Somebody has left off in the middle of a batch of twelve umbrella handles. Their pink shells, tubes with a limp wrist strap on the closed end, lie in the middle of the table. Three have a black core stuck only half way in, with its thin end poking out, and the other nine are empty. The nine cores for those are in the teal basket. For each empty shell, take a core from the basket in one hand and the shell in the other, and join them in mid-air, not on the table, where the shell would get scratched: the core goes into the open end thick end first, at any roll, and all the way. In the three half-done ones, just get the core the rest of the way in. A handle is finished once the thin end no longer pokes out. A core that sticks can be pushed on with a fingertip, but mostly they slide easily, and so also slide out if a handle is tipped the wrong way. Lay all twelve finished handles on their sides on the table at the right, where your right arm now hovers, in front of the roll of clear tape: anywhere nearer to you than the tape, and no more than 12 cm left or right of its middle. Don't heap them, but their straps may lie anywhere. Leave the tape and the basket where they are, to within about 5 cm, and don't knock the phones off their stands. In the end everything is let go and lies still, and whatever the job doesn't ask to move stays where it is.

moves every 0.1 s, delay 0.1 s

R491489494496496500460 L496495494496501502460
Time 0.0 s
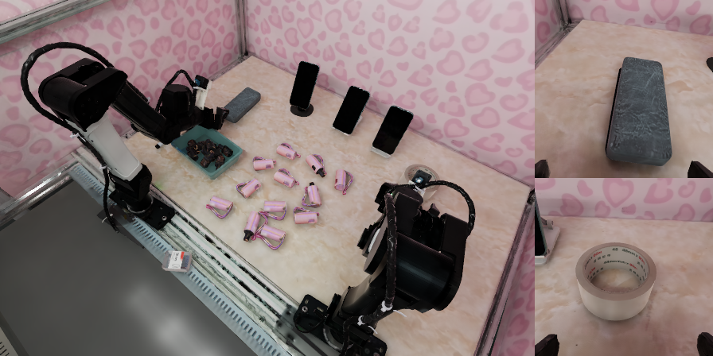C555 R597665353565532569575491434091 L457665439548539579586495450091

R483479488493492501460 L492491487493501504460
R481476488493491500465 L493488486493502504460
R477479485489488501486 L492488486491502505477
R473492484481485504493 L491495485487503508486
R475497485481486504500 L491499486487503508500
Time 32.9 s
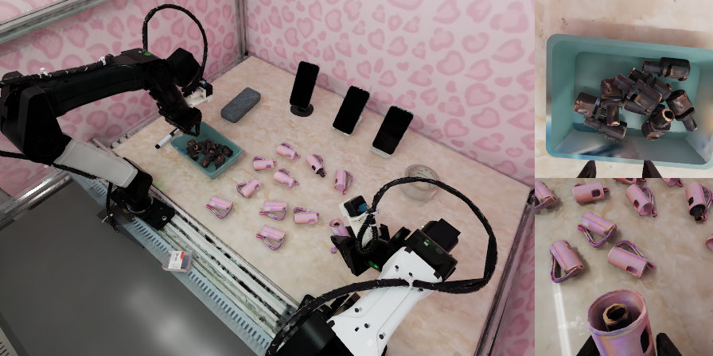C555 R540654320456563565584503554035 L446656400515597518579499439029

R528495492486514498490
R529498490483516499490
R529499489481517499490
R530498488481518498490
R531498487481519497490
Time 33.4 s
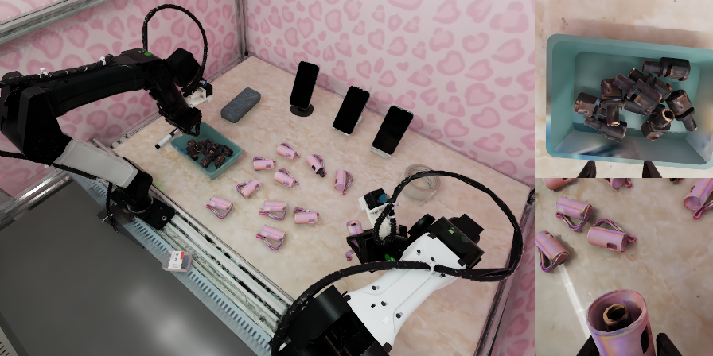C555 R549653317464574557592516537035 L446656400515597518579499439029

R532498486481520497490
R533499486481520496490
R534498486481521496490
R538499485485523495490
R541499483489525493490
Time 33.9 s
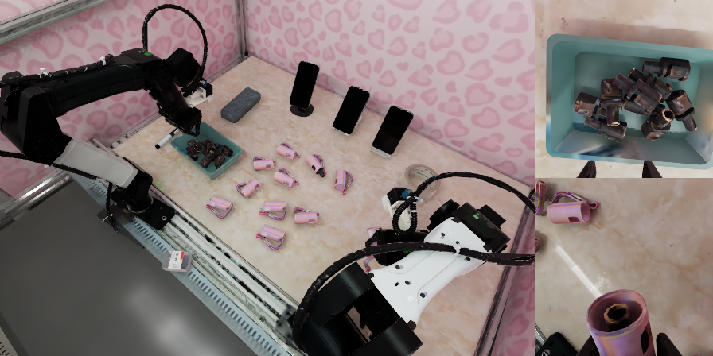C555 R561654313474588541597525507035 L446656400515597518579499439029

R541505483490525491490
R541509485489524490490
R537517489488523489490
R534525491487524488490
R526533493485524488490
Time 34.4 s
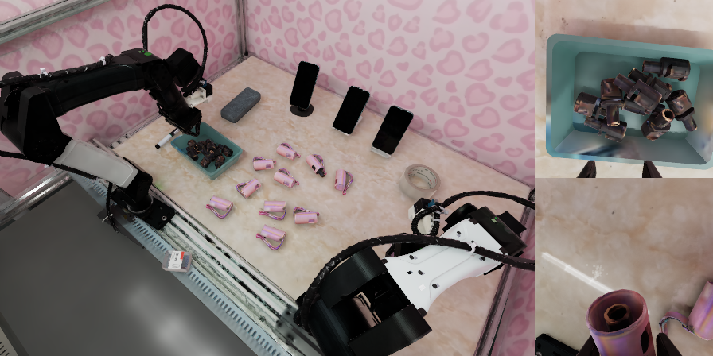C555 R571658307487594532595521478035 L446656400515597518579499439029

R521537496484523488490
R519535499485521488490
R521530500488520488490
R521523501491517488490
R520518502494512490490
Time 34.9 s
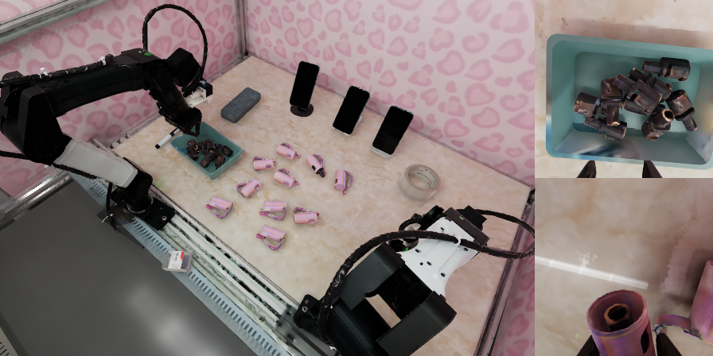C555 R573674304496599509588508453035 L446656400515597518579499439029

R517514502496508492490
R515511503498505493490
R512508503499503494490
R511507503500501494490
R510507503500501495490
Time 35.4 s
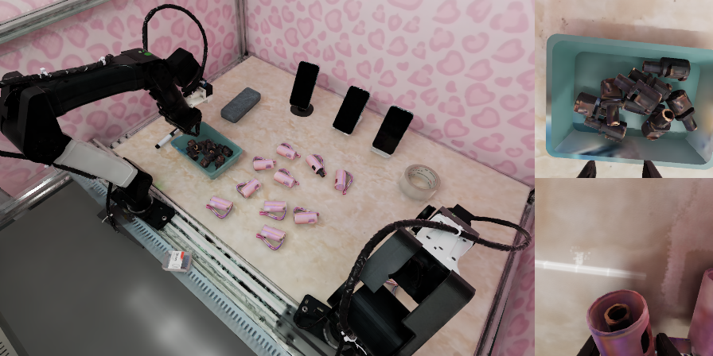C555 R574679304497600503585505447035 L446656400515597518579499439029

R509508502499500495490
R509508502499500496490
R509505503500500495490
R509502503501500494490
R509500503502500494490
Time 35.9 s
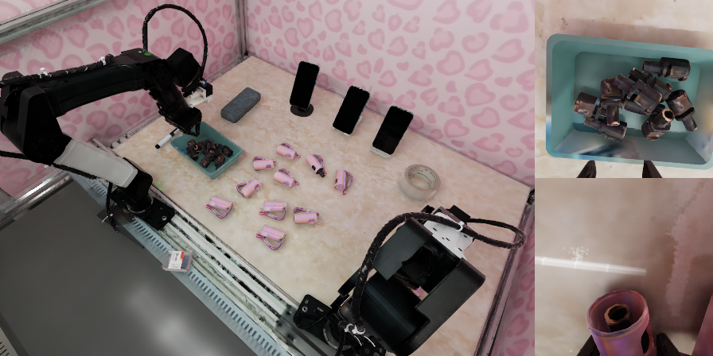C555 R574682304495600500585504447035 L446656400515597518579499439029

R508500503502500494490
R508500503502500494490
R508500503502500494490
R508500503502500494490
R508500503502500495490
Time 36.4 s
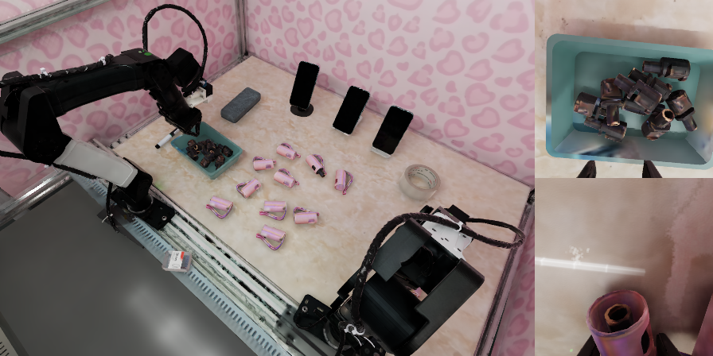C555 R574682304496600500585504447035 L446656400515597518579499439029

R508499503502501495490
R508499503502501496490
R508499503502501496490
R508499502501500496490
R508499502501500496490
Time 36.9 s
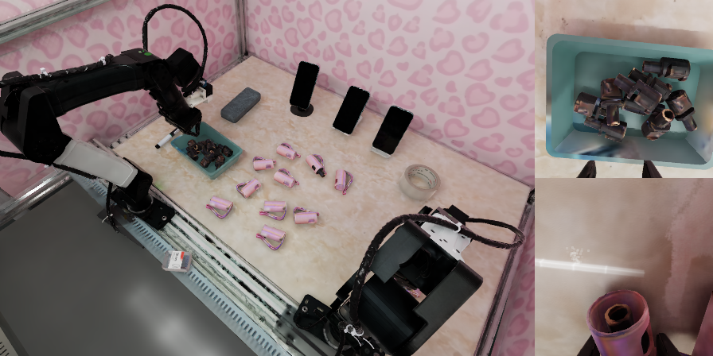C555 R574682304497600500585503447035 L446656400515597518579499439029

R507499502501500496490
R507499502501500497490
R505499502
R503499502
R502500502
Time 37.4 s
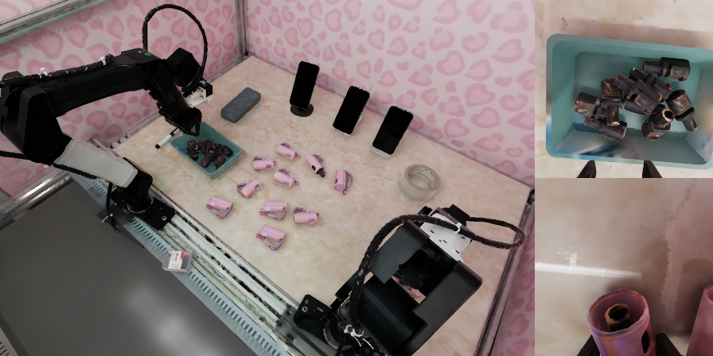C555 R576682305499600501585501447035 L446656400515597518579499439029

R502500502
R502499502
R501499502
R501500502
R501500501
R502497501501500499514 L498502492500499505500
R502494501501500499506 L497504484501498510500
R500480502501500500505 L495506480503497513500
R494465500 L490507481506494515500
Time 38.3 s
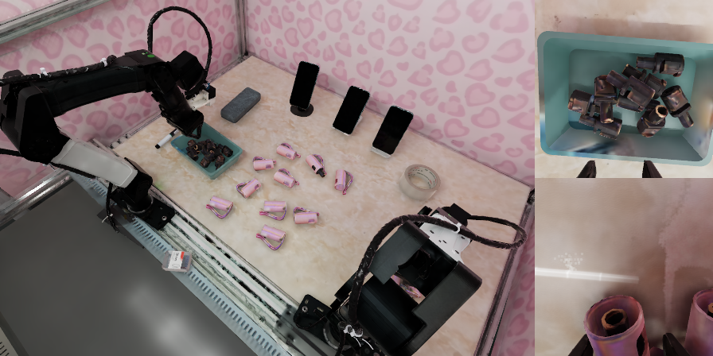C555 R578681306503600502585499447042 L447656397512598518578502437029

R492460500499501503500 L487506487506492513500
R481462505499503504500 L486505491509492511500
R467469510497505507500 L486503493511492509500
R460473512496507509500 L487503493512493509500
R459480516497510508500 L488501494513494507500
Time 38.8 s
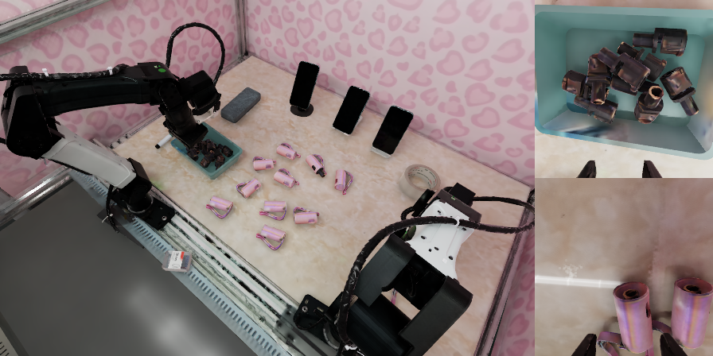C555 R576669311506600505585497447040 L447658391500597526577517438029

R459487518497513507500 L488501496514494505500
R457493519497514506500 L487501496514495504500
R459494521497516506500 L488500497515495503500
R462496522497517505500 L489499498515496501500
R464497523497518504500 L490499499515496501500
